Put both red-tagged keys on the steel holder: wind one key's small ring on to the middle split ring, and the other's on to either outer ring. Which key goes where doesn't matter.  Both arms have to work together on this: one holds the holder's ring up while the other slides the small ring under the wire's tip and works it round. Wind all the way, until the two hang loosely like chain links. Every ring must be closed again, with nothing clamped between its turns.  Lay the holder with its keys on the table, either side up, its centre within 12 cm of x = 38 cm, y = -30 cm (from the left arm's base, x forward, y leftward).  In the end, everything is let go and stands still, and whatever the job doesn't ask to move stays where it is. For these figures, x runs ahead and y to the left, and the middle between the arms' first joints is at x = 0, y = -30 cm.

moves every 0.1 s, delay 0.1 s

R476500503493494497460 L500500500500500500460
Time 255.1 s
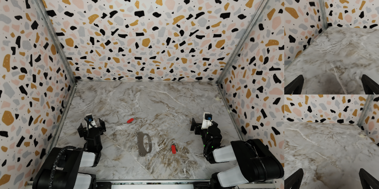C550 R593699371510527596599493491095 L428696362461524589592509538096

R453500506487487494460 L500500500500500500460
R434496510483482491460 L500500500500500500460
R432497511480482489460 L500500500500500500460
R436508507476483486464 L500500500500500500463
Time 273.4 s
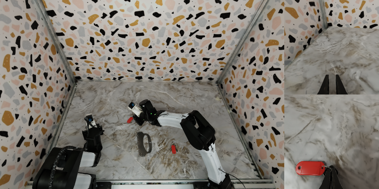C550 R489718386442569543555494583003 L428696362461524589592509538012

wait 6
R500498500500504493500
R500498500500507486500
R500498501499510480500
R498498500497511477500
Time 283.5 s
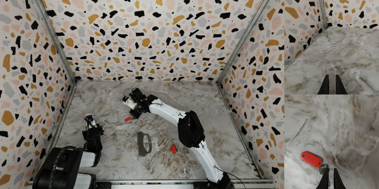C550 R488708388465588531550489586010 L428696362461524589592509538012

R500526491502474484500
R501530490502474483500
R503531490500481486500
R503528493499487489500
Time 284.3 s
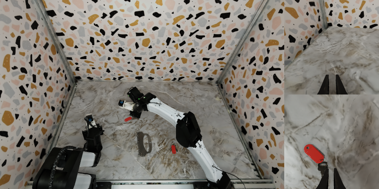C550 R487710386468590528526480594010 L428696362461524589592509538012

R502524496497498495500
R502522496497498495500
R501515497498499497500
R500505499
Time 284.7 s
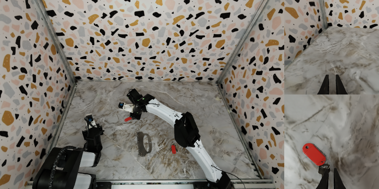C550 R488716385472593525524482595010 L428696362461524589592509538012

R500498500
R500496501
R500496501
R500496501
R500496501
R500496501
R499496501
R500496501
R500496501
R500497501
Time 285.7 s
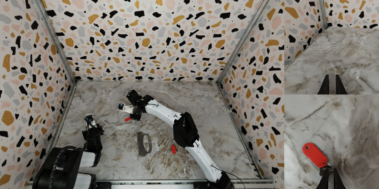C550 R488717385472593524523482596010 L428696362461524589592509538012

R500496501
R499495501
R499495501
R499495501
R499495501
R500495501
R500495501
R500496501
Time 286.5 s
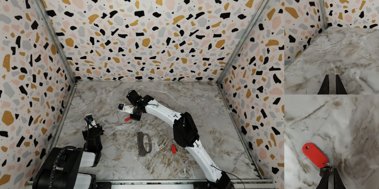C550 R488716385472593525523482596010 L428696362461524589592509538012

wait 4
R499503500
R499504501
R498505502
R498506502
R498506502
R498507502
R498506502
R498507502
R498507502
R498507502
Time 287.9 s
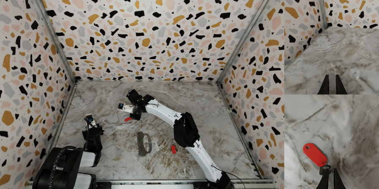C550 R488715385471592525523481595010 L428696362461524589592509538012

R498507501
R500510500
R501512499
R501513499
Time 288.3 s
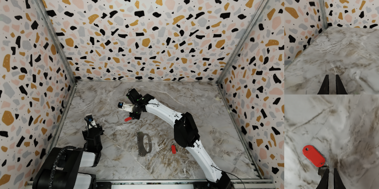C550 R487715386470592526524481595010 L428696362461524589592509538012

R501511499
R501505499
hold
R500497500
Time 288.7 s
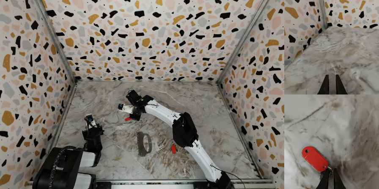C550 R487718386471593525523482595010 L428696362461524589592509538012

R500497500
R500497500
R500497500
R500497500
R500497500
R500497500
R500497500
R500497500
R500497500
R500497500
R500497500
R500498500
R500498501
R500498501500500500495
R499499501500500500495
R500499500500500500495
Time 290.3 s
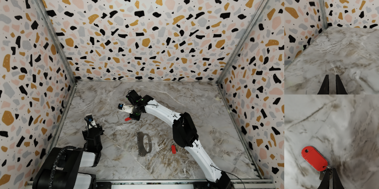C550 R487717386471592525523481595006 L428696362461524589592509538012

R501502499
R502504499
R501504498
R501504498499500499507
R501504499
R502504499
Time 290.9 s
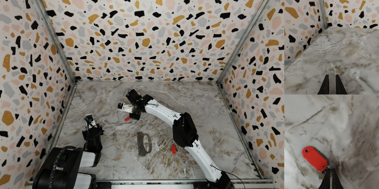C550 R487716386471592526523481595005 L428696362461524589592509538012

R501504499
R500503499
R501503500
R501503500
R501503500
R500503499
R500503500
R500503500
R500503500
R500503500
R500502500
R500503500
R500503500
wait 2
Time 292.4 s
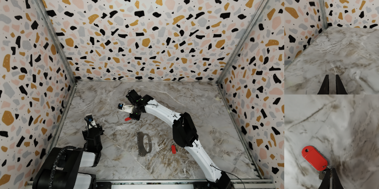C550 R487717386471593525523482595005 L428696362461524589592509538012

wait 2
R505481498506495505500 L519490502499508500500
R510463495512491510500 L538479503498517499500
R515446491517486514500 L553469505497524499500
R512429496522484519500 L560469507495527499500
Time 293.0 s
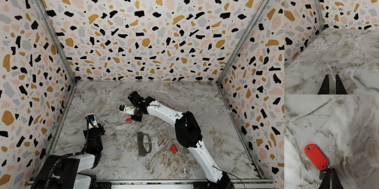C550 R493716381469592525518480596005 L436688363471521594596506528012

R504414504526483524500 L561480505490528501500
R502408504528483525500 L562488503487529503500
R502409501528482525500 L562486502488529503500
R505413497527482524500 L563481502490529502500
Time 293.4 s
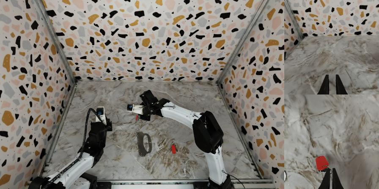C550 R499696380448577536510463592005 L456677366501526597600505497012

R507416495527482523500 L563477501491530502500
R508417493527482523500 L563475500492530502500
R509416490527481523500 L564475500493530502500
R510415488527481522500 L565476499493531502500
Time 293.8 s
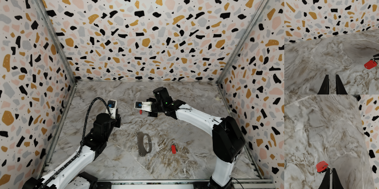C550 R504678379430559541505447585005 L475668368528531591595504470012

R511415486527481522500 L565475498494531501500
R512415484527481522500 L564472498494531501500
R506435485521485517500 L565470497495531500500
R501454488516489512500 L565469496495532500500
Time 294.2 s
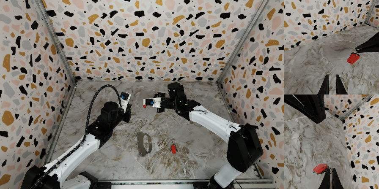C550 R509662378418541540505435576005 L491659370549534580585501447012

R497471490511492507500 L546480494497524500500
R497480490508495505500 L527491492498515501500
R499482492507496505500 L511499490498508501500
R499483493506497504500 L507499493499506501500
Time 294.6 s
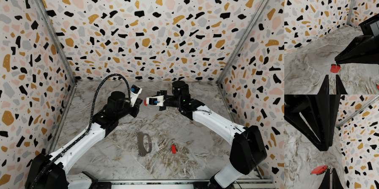C550 R508659377415536538504432573005 L501655370562537570575499434012

R500483494506498504500 L506496495500505501500
R500483496505499503500 L506494496501504500500
R500489497503499502500 L504494498
R500497499 L503494499
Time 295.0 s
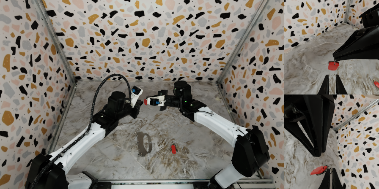C550 R508654375413531538505428569005 L502655368564537567573499431012

R499503500 L502497500
R500504501 L501498500
R500504501
R500504501
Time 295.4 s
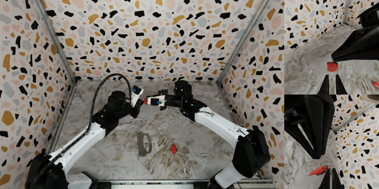C550 R508654375413531538504428569005 L503655368565537567572499431012

R500504501
R500504501
R500504501
R500504501
R500504501
R500504501
R500504501
R500504501
R500503501
R500503501
R500502501
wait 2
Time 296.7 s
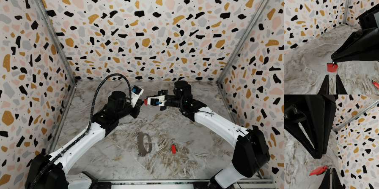C550 R508655375413532537504428570005 L503655368565537567572499431012

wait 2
R500498500502497501500 L504499502
R500498499502493502500 L506498503
R500497498503490503500 L508497504
R500495497504490504500 L507494506
R499491497504492504500 L506494507
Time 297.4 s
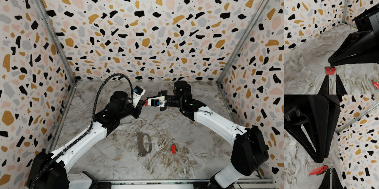C550 R508657375410531532500429570005 L505655369565538566571499430012

R497488497504494504500 L505496508
R497489498504496503500 L504498508
R498490499504497503500 L502497506
R499490500504498502500 L501494505
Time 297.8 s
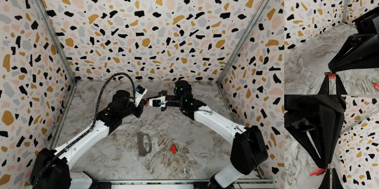C550 R508656374409530529499428570005 L507657370565539566571499430012

R499491501503498502500 L500492504
R499493501 L500492503
R500495501 L500493503
L500494503
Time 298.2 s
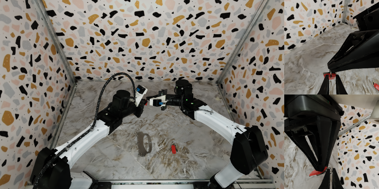C550 R507653374408527528499426567005 L507656370565538566572499430012

L500494503
L500497502
hold
hold
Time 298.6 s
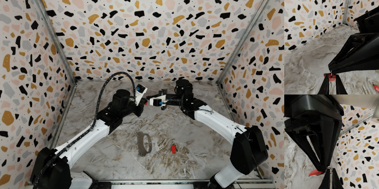C550 R508653374408527528499426567005 L507655371565537567572499431012

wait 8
L500499500500500500495
L500499500500500500495
L500499500500500500495
R500502500
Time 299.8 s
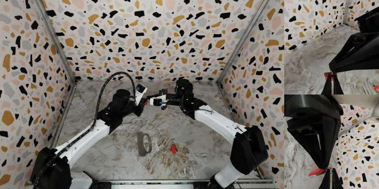C550 R508653374408527529499426567005 L507655371564537567572499431003

R500502500
R500502500
hold
R500502500
R500502500
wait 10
R500501500499500500514
R500501500499500500506
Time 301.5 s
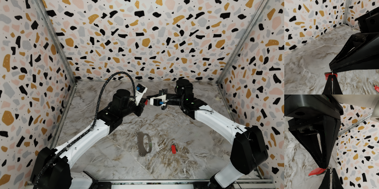C550 R508653375408527529499426567009 L507655371564538567572499431003

hold
L500497501
R502500499 L500497501
R505499499 L500497501
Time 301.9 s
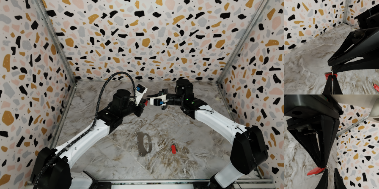C550 R508653375408527529499426568011 L507655371564538566572499431003

R507498498 L500497501
R509497496 L500497501
R510495494
R511493493
R512493492 L499502500
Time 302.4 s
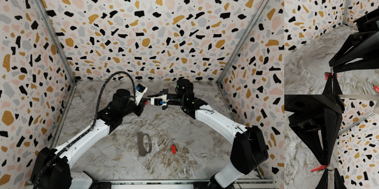C550 R510655375409529529499428569011 L507654371565537567572499430003

R510491491 L499502500
R507487491504499502500 L498504499
R505484491505498502500 L498505499
R504483492506498502500 L498505499
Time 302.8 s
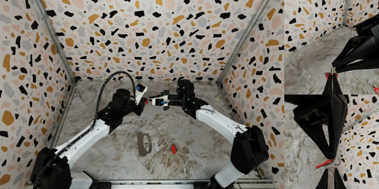C550 R511657375409531528499430571011 L507653371565536567572499430003

R504483492506498502500 L498505499
R504483493506499503500 L498505499
R504484494505499503500 L498505499
R502490497504499502500 L498505499
